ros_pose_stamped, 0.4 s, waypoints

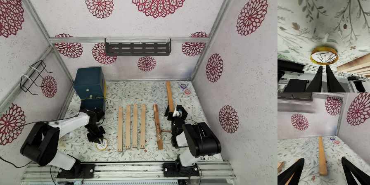R 350 -316 143, 98 -18 -7, -18 -98 1, 94. L 160 187 48, -27 -17 -95, 55 -83 -1, 8. Camera -111 -55 872, 64 -1 -77, -1 -100 0
right_pose: {position: {x: 0.3497, y: -0.3155, z: 0.1431}, orientation: {x: 0.729, y: -0.061, z: 0.678, w: 0.065}}
right_gripper: {position: 0.0936}
left_pose: {position: {x: 0.1596, y: 0.1872, z: 0.0480}, orientation: {x: 0.944, y: 0.286, z: -0.158, w: 0.042}}
left_gripper: {position: 0.0084}

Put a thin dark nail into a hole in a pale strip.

right_pose: {position: {x: 0.3497, y: -0.3155, z: 0.1432}, orientation: {x: 0.729, y: -0.061, z: 0.678, w: 0.065}}
left_pose: {position: {x: 0.1589, y: 0.1859, z: 0.0196}, orientation: {x: 0.942, y: 0.288, z: -0.166, w: 0.048}}
left_gripper: {position: 0.0073}
